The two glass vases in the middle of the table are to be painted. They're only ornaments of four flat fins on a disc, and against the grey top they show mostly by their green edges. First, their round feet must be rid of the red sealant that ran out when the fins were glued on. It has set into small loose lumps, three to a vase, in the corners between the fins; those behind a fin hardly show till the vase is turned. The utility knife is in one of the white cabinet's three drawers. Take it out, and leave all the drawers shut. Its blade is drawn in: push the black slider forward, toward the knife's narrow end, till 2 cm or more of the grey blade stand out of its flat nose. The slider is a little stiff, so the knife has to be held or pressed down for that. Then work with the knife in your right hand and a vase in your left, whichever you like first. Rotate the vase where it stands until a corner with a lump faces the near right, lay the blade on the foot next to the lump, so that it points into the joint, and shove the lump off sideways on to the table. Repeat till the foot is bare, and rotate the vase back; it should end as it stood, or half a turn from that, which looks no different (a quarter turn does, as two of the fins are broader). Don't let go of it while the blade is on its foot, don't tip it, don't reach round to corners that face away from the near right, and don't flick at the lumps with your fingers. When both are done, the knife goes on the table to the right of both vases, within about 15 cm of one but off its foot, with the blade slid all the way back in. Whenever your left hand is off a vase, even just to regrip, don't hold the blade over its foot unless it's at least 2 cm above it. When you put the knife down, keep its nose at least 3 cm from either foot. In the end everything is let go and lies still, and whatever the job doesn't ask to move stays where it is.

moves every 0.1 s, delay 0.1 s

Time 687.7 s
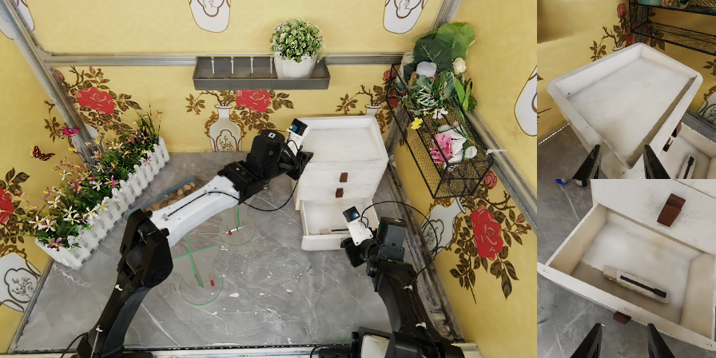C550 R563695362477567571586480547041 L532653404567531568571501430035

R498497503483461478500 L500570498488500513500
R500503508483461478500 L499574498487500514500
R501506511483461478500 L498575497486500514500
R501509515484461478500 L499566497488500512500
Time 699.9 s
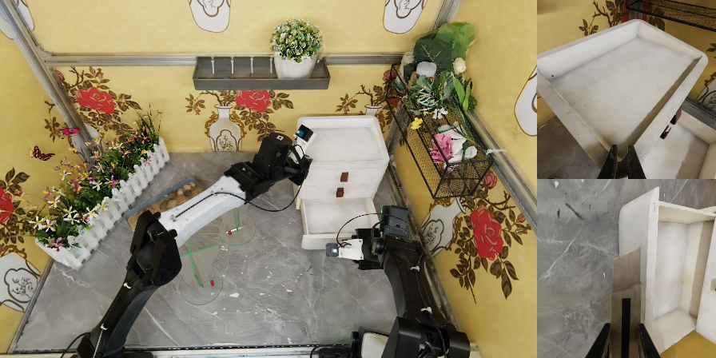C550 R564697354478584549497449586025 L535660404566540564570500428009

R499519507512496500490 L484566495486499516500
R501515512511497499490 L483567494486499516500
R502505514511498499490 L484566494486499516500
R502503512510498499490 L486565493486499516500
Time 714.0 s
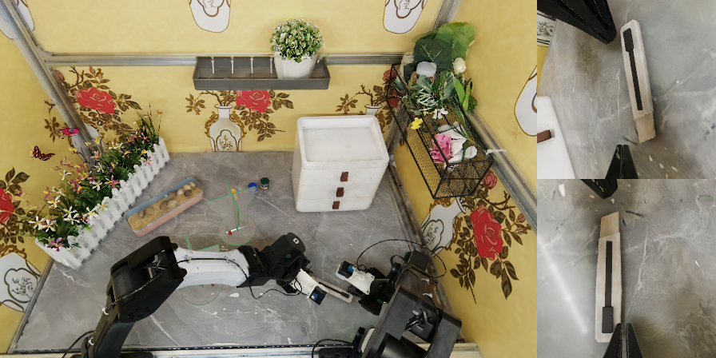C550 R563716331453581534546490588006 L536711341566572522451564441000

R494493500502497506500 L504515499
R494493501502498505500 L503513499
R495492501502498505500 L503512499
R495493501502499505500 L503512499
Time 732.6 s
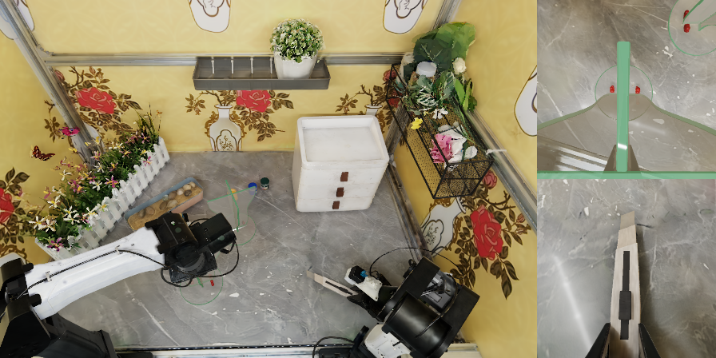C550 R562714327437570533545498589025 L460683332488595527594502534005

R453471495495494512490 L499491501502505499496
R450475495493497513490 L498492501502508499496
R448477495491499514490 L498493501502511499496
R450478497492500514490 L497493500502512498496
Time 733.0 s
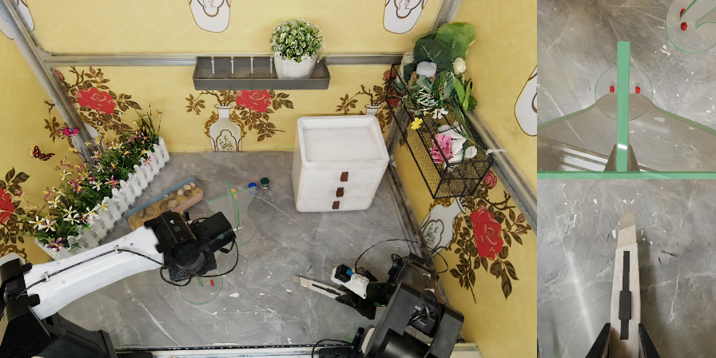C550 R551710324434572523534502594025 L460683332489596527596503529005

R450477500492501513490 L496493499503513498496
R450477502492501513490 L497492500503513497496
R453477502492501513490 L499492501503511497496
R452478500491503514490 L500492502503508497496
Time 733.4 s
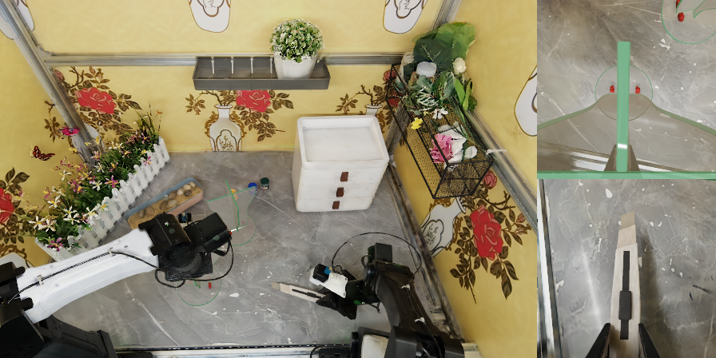C550 R539708322433573514529508595025 L458683331490596527598504520005

R451479498491503514490 L501493502503505497496
R454480498492503513490 L501493501503503496496
R455481497492505512490 L500492501503502496496
R454482496492507511490 L500492501504502496496
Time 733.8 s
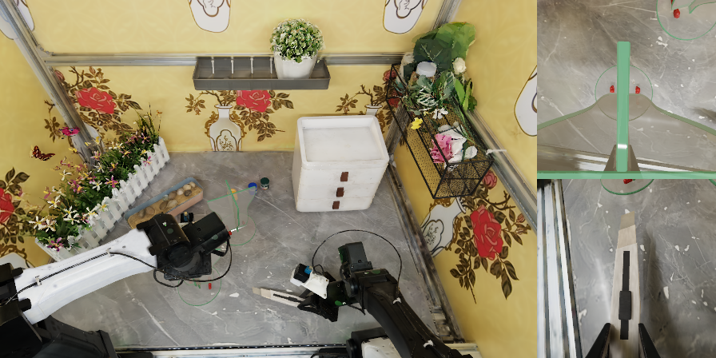C550 R525706318429571506527519594025 L458683331492596527599504514005

R460483497494507510490 L501492502503501497496
R460483496494510510490 L501495502503501498496
R458484495493513509490 L501499502
R462484495495512509490 L501499502
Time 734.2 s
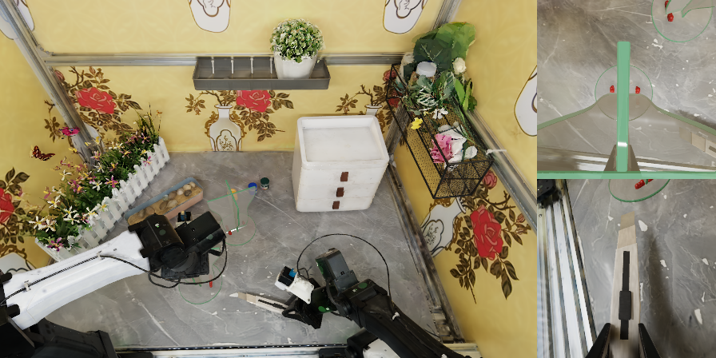C550 R515706313429570503531528591025 L458681331495595529599501513005

R461484493495516510490
R460484493495520511490
R462482494497518511490
R461480494496521512490
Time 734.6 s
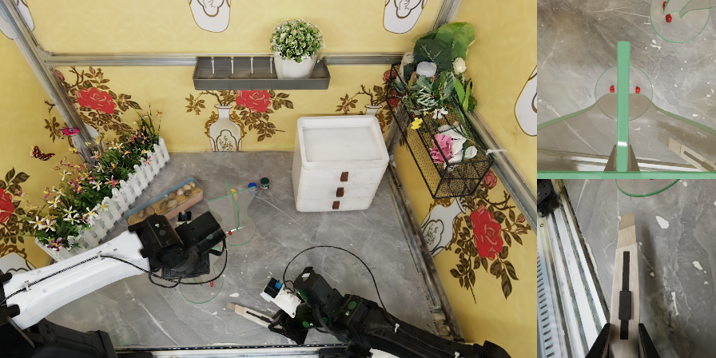C550 R507709304431572504540534585025 L458681331496595530599501513005

R460479497497523513490
R459478495497522514490
R467479500498518513490
R470476504499517514490
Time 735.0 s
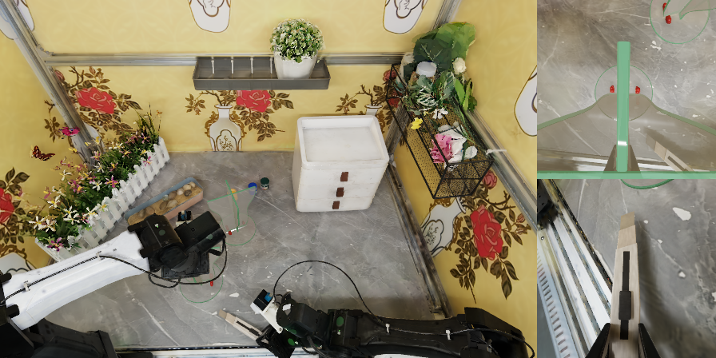C550 R501711299432572510551537578025 L458681331496595530599501513005

R469472503500515516490
R467472498500512516490
R467472496499509515490
R468471498499509515490
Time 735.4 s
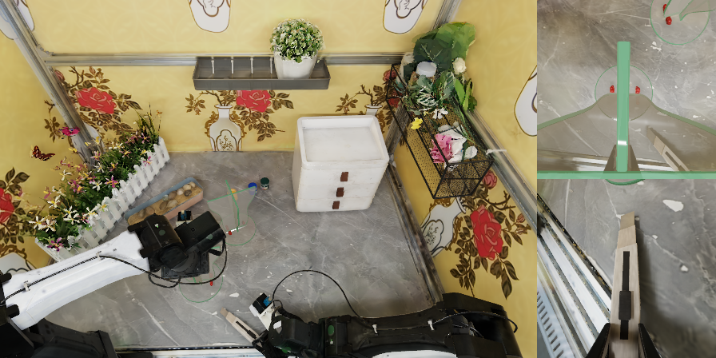C550 R499713297435574519563537569025 L458681332495595531599501513005

R467469498499507515490
R466466497500506516490
R465466497500506516490
R466467496500505516490
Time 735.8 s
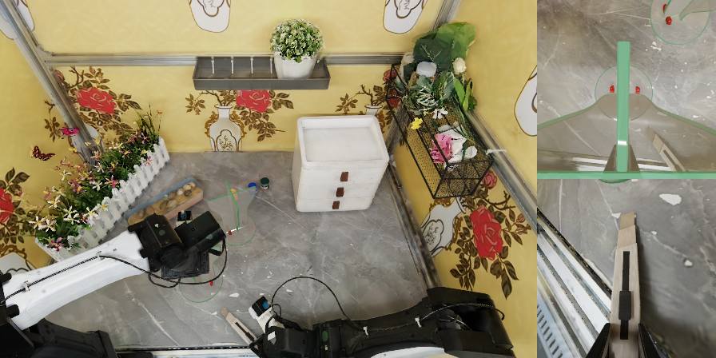C550 R497714296437574523567538563025 L458681332495595531599501513005

R469468498500504515490
R471468499500502514490
R473468499500501514490
R473469498500500513490
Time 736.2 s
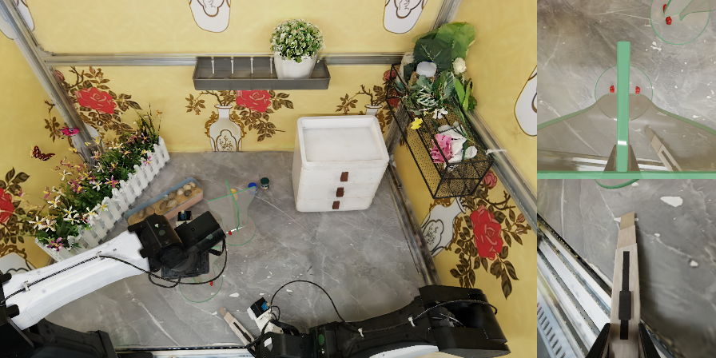C550 R495714296436573525569540561025 L458681332495595531599501513005

R474471498501499513490
R475471498501499513490
R477474498501499511490
R485481499501499508490
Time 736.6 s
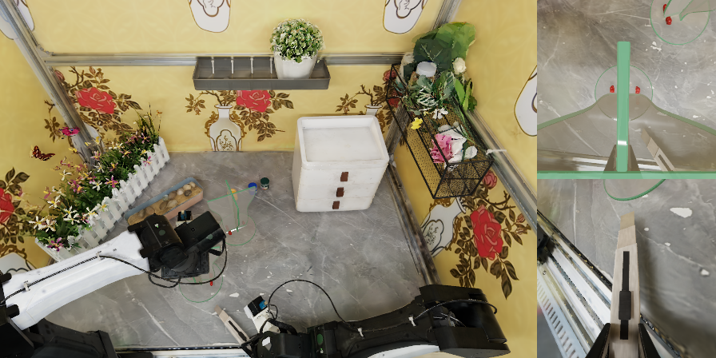C550 R492710295432569525567544560025 L458681332495595531599501513005

R492490499500499505490
R498497500
hold
R502501500
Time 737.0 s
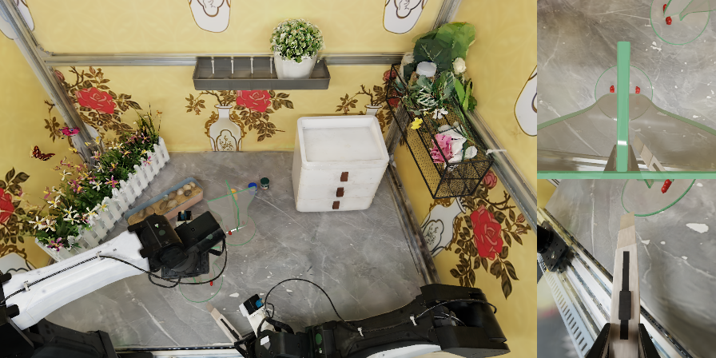C550 R488706295428565525564548560025 L458681332495595531599501513005

R502502500
R502502499
R502504499
R502504499
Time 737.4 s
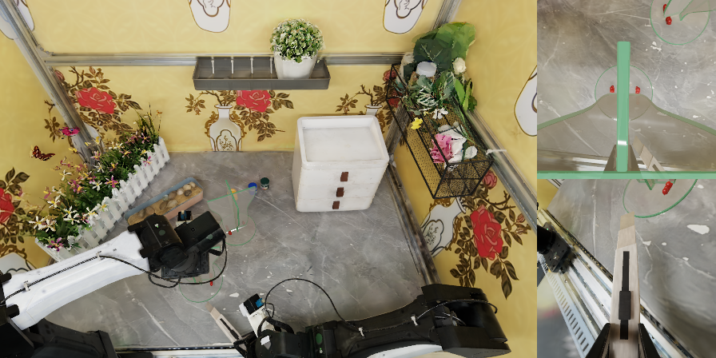C550 R488705295427564525564548560025 L458681332495595531599501513005

R502504499
R502503498
R502503499
R502503500
R502503500
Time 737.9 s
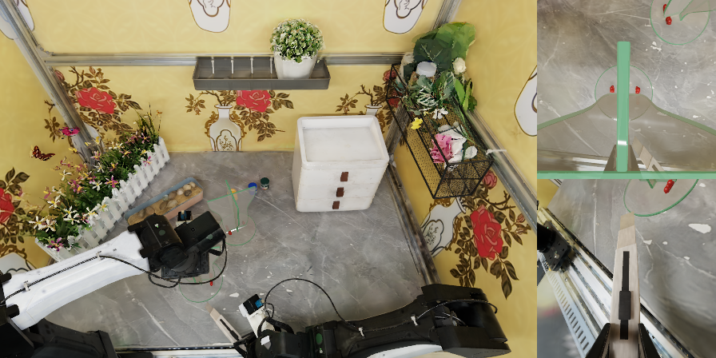C550 R488706295427564524563548561025 L458681332495595531599501513005

R502502500
hold
hold
hold
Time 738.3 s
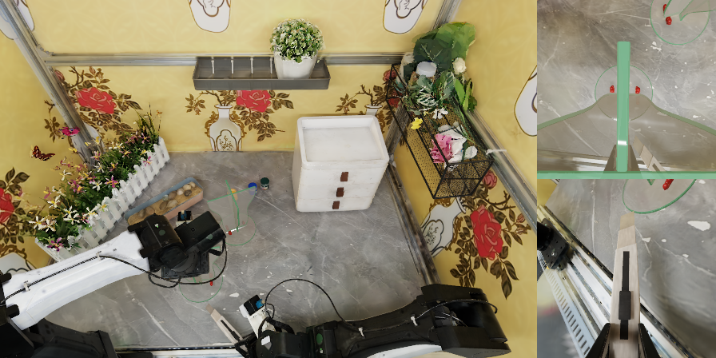C550 R489706295428565524563548561025 L458681332495595531599501513005

hold
R496502505500502498490 L500504499
R493504509500504496490 L500507499499500500496
R491504511500505495490 L500509499
R489498509500504498490 L500506500
R487493508501503500490 L502505500
R489495509501504500490 L502504500
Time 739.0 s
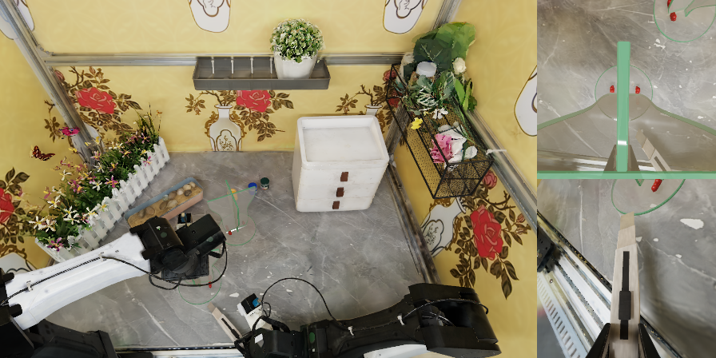C550 R488709296432569526567544559025 L458683331494595530599502513005

R489497510501504499490 L502504500
R488496511500504499490 L502503500
R487495511501504500490 L502503500
R488494509501504500490 L502503499
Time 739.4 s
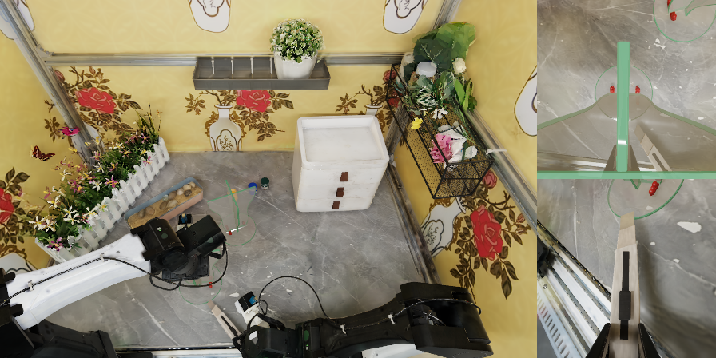C550 R486710298435571528570542558025 L458684331495595530599502513005

R491495506 L501503499
R492494506 L501503499
R494494505 L501503499
R494495505 L501503499
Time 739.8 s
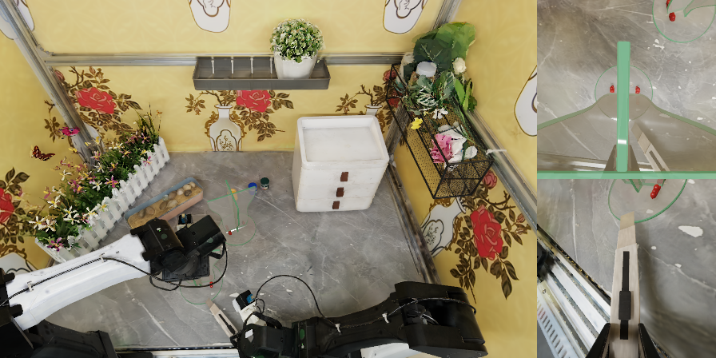C550 R485710299435571528571542557025 L458684331495595531599501513005

R494495505 L501503499
R494494505 L501503499
R495495505 L501503499
R498497504 L501503499
R501501503 L501503500
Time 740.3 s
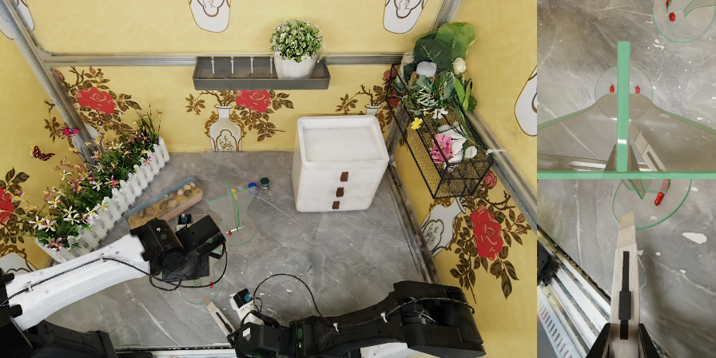C550 R484709300435570529571542557025 L458684331495595531599501513005

R502502502 L501503500
R501501501 L501502500
L501502499
L501502499
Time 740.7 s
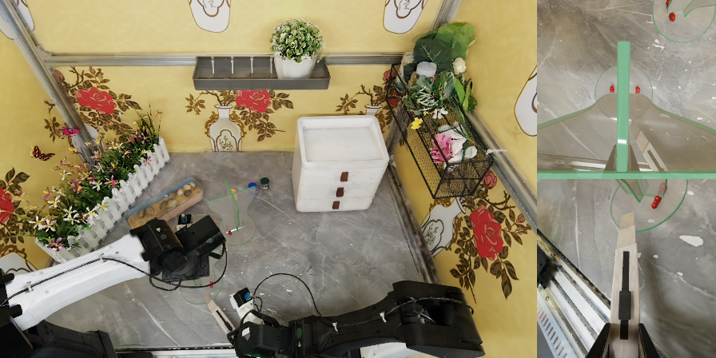C550 R484709300435570530571542556025 L458684331495595531599501513005

L501502499
L501502500
L501502500
L501502500
L501502499
L501502499
L501502499
R498503505499501499490 L501502500
R496506509499503497490 L501502500
R496506510499503497490 L501502500
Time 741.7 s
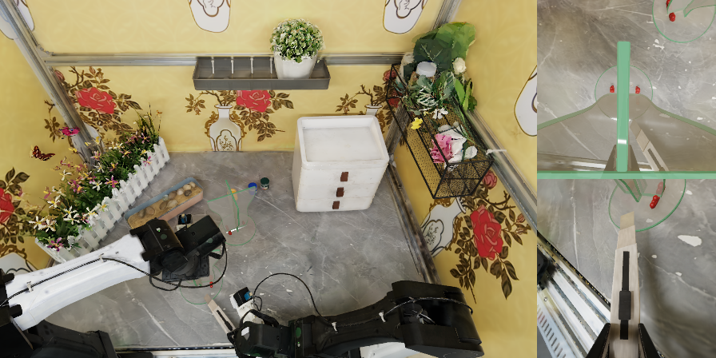C550 R484709301436570530572541556025 L458684331495595531599501513005

R495505507499502498490 L501502499
R496504505499501498490 L501502499
R495504505499501498490 L501502499
R494504505499501498490 L501502500
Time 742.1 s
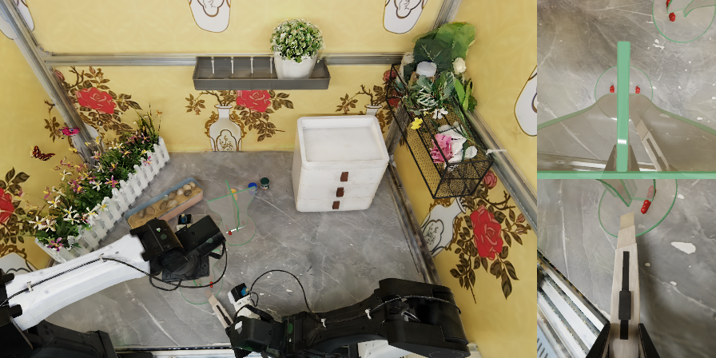C550 R482711304440573533576539552025 L458684331495595531599501513005

R495504505
R496505504499501498490 L501502500
R498504502 L501502500
R498502500 L501502500
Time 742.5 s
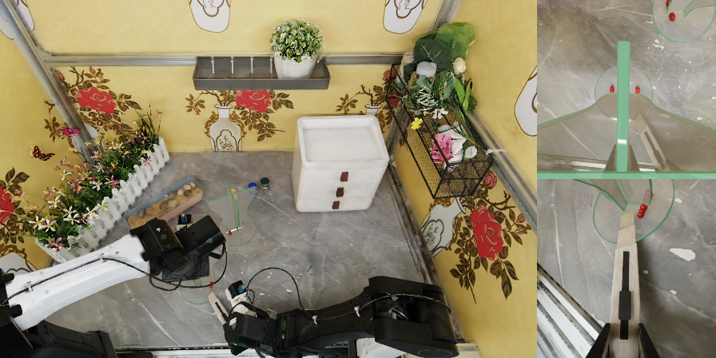C550 R480712306442574534578537551025 L458684331495595531599501513005

L501502500
L501502499
L501502499
L501502499
L501502500
hold
R500501498 L501502500
L501502499
L501502499
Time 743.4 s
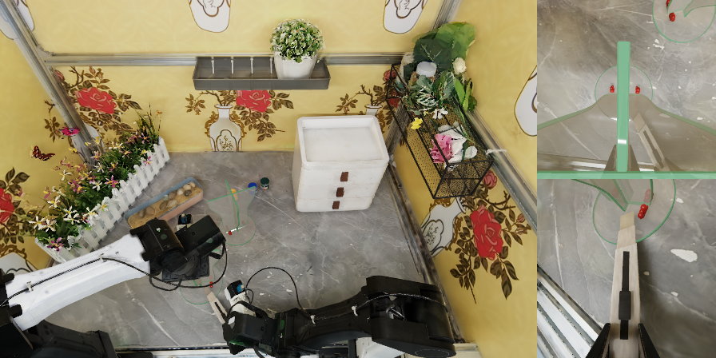C550 R480712307442574534578537550025 L458684331495595531599501513005

L501502500
L500502500
hold
R502501501 L501502499
R503501503500501500490 L501502499
R505502505500502500490 L501502499
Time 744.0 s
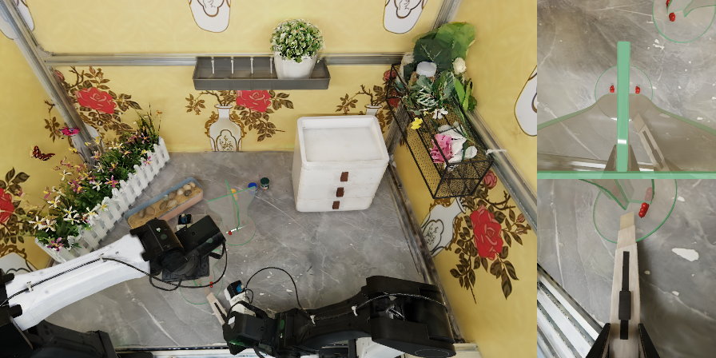C550 R480712306442575533578538550025 L458684331495595531599501513005

R507502506500503499490 L501502500
R510503505 L501502500
R514503504
R517504505501502500490 L501502500
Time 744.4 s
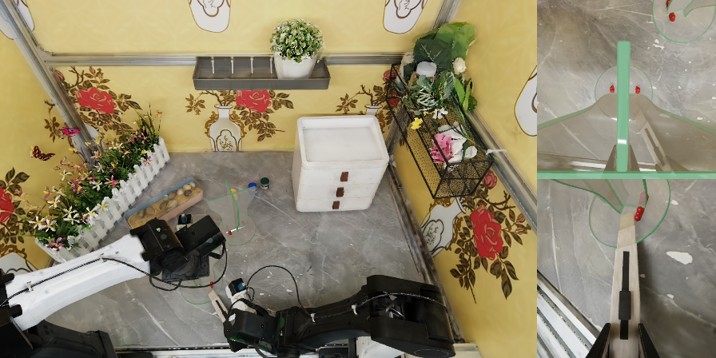C550 R481713308443575534579538549025 L458684331495595531599501513005

R520504504500503500490 L501502500
R519503504 L501502500
R518503505501503500490 L501502499
R518504505501503500490 L501502499
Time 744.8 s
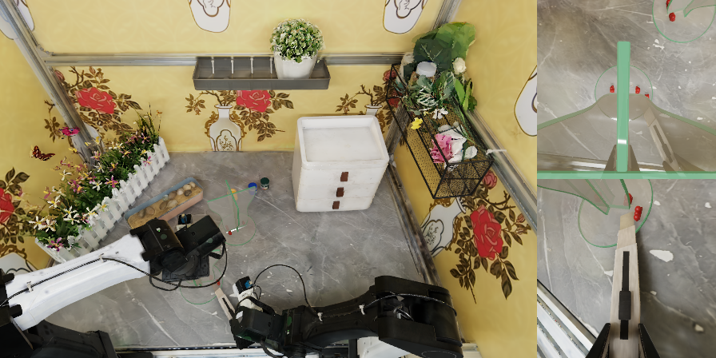C550 R485713310444575536580538547025 L458684331495595531599501513005

R518504504500503499490 L501502500
R519505505500504499490 L501502500
R520505505500504499490 L501502500
R520502502501502501490 L501502499
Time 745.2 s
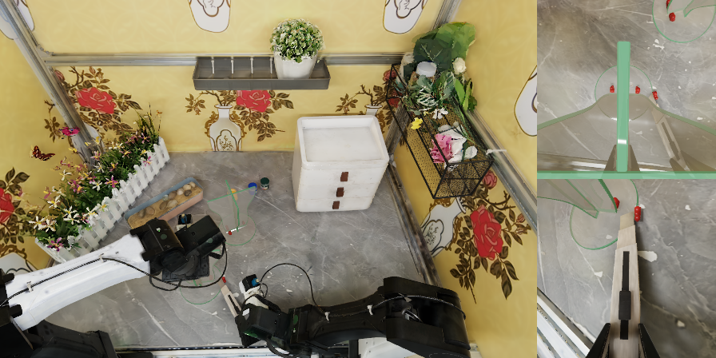C550 R488713311445574537581538545025 L458684331495595531599501513005

R521500500501502502490 L501502499
R518494492502499506490 L501502500
R515490487502496508490
R510492484502495507490
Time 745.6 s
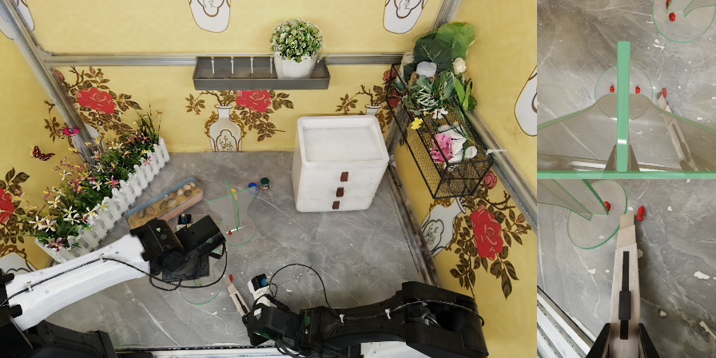C550 R493712311442572539580541544025 L458684331495595531599501513005

R505494484502494505490 L501502499
R502499485501495503490 L501502499
R504501488501496502490 L501502499
R504501490501496502490
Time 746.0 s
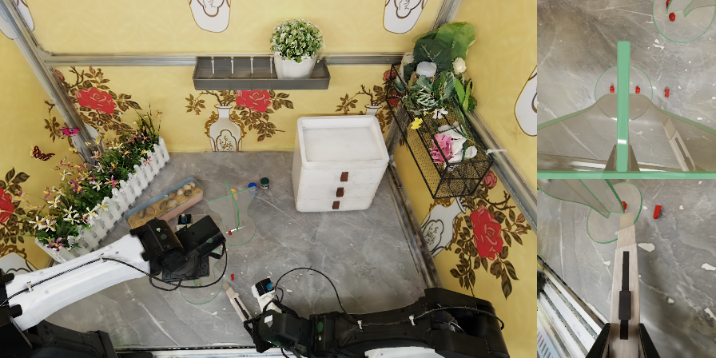C550 R493709307436567536575545548025 L458684331495595531599501513005

R503500491501497502490 L500502500
R503499490501496502490
R503500492501497502490
R504502495 L501502499
